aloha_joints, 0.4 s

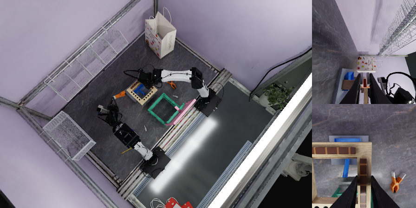R joints 36 115 103 -63 12 37, 384 -73 134, 33 -2 -94, -6 -100 0, 28. L joints -1 124 52 70 42 -87, 495 181 118, 73 -68 -3, 2 -3 100, 17. Camera -11 290 1498, 18 -20 -96, -74 -67 0
[-0.018, 2.158, 0.904, 1.216, 0.727, -1.527, 0.19, 0.625, 2.013, 1.799, -1.095, 0.218, 0.641, 0.30]

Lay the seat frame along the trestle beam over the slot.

[-0.027, 2.176, 0.909, 1.249, 0.721, -1.547, 0.00, 0.625, 2.013, 1.800, -1.095, 0.218, 0.641, 0.00]
